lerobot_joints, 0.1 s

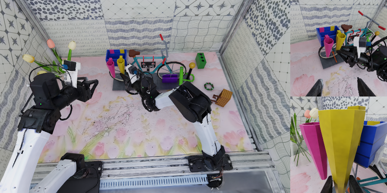R joints 40 126 67 63 -1 0, 446 91 167, 74 67 5, 67 -74 0, 21. L joints -10 48 55 -30 19 0, 288 206 319, 79 -47 -39, -45 -88 16, 49. Camera -117 2 858, 51 -2 -86, -5 -100 -1
{"right_j1.pos": 40.3, "right_j2.pos": 126.3, "right_j3.pos": 66.8, "right_j4.pos": 63.5, "right_j5.pos": -0.9, "right_j6.pos": -0.3, "right_grip.pos": 24, "left_j1.pos": -9.7, "left_j2.pos": 48.1, "left_j3.pos": 54.6, "left_j4.pos": -29.7, "left_j5.pos": 19.4, "left_j6.pos": 0.0, "left_grip.pos": 56}

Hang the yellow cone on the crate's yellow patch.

{"right_j1.pos": 40.3, "right_j2.pos": 126.6, "right_j3.pos": 66.8, "right_j4.pos": 63.4, "right_j5.pos": -0.9, "right_j6.pos": -0.4, "right_grip.pos": 0, "left_j1.pos": -9.7, "left_j2.pos": 48.1, "left_j3.pos": 54.6, "left_j4.pos": -29.7, "left_j5.pos": 19.4, "left_j6.pos": 0.0, "left_grip.pos": 57}
